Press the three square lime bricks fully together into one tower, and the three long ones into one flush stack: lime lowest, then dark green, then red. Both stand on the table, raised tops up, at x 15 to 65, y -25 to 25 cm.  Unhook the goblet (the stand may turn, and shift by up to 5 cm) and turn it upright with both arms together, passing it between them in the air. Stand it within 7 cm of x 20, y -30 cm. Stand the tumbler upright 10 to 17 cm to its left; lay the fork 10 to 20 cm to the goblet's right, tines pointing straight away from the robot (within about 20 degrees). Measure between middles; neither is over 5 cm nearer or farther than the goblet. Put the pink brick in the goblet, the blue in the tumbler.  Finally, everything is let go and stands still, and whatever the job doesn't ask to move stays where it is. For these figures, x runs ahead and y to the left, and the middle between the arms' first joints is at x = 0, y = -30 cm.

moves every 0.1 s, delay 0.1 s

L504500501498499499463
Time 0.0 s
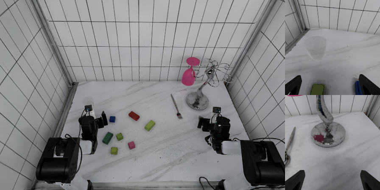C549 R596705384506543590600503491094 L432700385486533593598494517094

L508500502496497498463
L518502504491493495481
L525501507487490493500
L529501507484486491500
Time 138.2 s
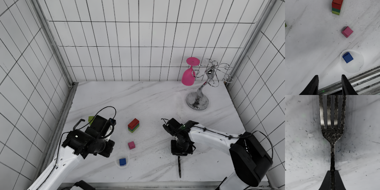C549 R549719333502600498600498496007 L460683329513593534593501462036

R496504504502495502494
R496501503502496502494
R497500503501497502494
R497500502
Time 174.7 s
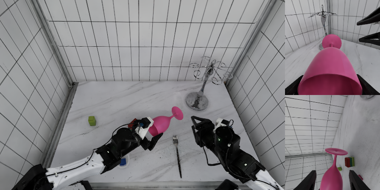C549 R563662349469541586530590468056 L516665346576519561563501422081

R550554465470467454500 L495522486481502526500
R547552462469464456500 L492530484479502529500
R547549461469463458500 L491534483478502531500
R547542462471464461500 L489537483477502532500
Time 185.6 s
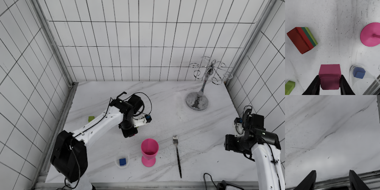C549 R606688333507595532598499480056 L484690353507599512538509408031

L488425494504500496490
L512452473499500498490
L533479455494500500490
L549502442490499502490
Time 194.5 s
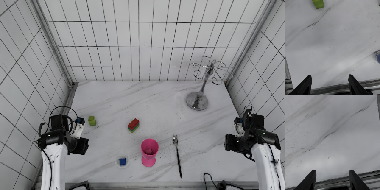C549 R606688333507595532598499480056 L428688331504594533599500486059

hold
hold
hold
hold
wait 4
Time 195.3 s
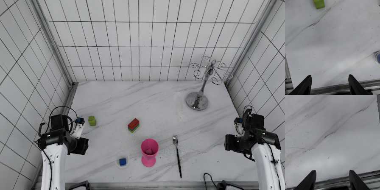C549 R606688333507595532598499480056 L428688331504594533599500487059

hold
hold
hold
hold
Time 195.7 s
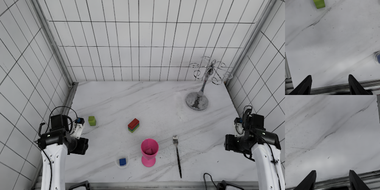C549 R606688333507595532598499480056 L428688331504594533599501487059

done
